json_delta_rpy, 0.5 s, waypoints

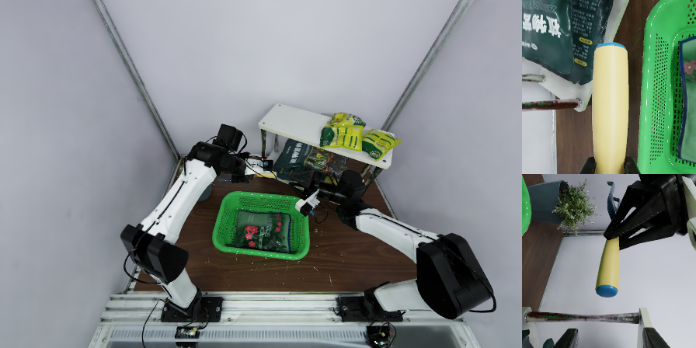R 356 -51 272, 39 92 -2, 2 1 100, 43. L 387 91 281, 39 -50 -77, -88 3 -47, 19. Camera -49 62 792, 65 0 -76, 0 -100 -1

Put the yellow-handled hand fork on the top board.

{"right": {"position": {"x": -0.4, "y": -1.2, "z": -1.3}, "rotation": {"roll": -0.1, "pitch": -0.2, "yaw": -0.2}, "grip": 0.46}, "left": {"position": {"x": -4.3, "y": -3.3, "z": 3.3}, "rotation": {"roll": -1.1, "pitch": 1.0, "yaw": -1.0}, "grip": 0.07}}
